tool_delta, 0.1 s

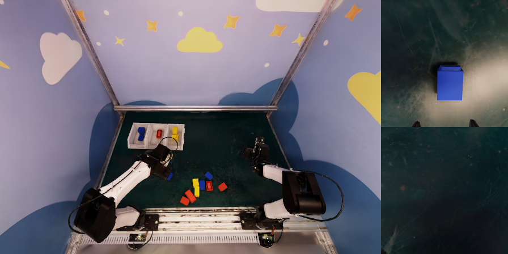R 393 846 486, 20 62 76, 97 1 -26, 97. L -142 824 337, 12 97 22, 92 -2 -40, 40. Camera 908, 0 78 63, 100 0 0

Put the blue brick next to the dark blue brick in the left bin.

R500500500500500500500 L497503498503502499499
